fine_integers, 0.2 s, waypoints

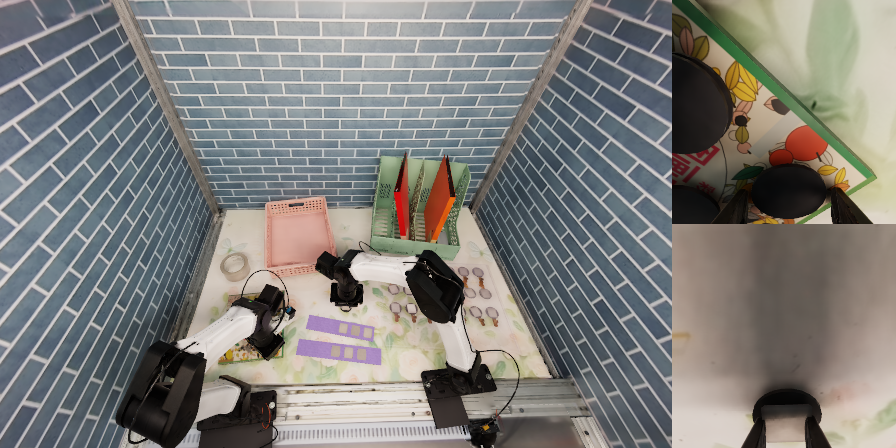R 261 -20 21, -1 -1 -100, -17 -99 1, 24. L 150 233 22, -2 1 -100, -71 -71 1, 49. Camera -139 68 891, 66 -8 -75, -11 -99 1
26078,-1992,2070,31192,-2691,-77,2354,14981,23329,2227,29012,-12029,-287,4893

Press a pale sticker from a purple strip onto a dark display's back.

26165,-2005,1990,31198,-2695,-61,1860,14986,23326,2231,29003,-12050,-291,5024
